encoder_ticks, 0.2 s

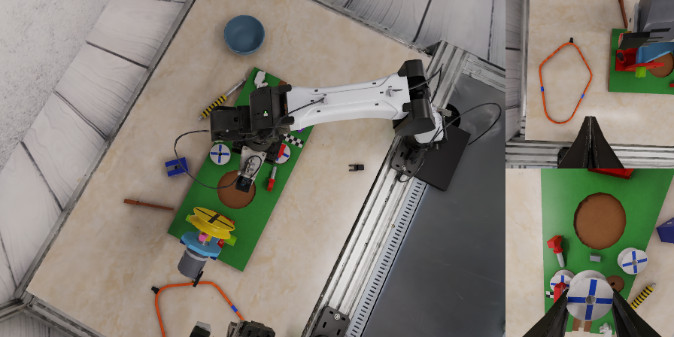R joints 31 127 117 -76 -8 -68, 374 -51 112, 0 16 -99, 99 15 2, 53. L joints -2 62 62 -65 -1 -5, 241 301 195, 41 0 -91, 5 -100 3, 0. Camera 318 72 845, 6 -12 -99, -89 -46 0
2406,3496,3383,1187,1956,1278,53,2026,2756,2753,1303,2041,1988,0

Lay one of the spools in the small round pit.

2356,3522,3394,1231,1913,1203,38,2026,2756,2753,1304,2041,1990,0
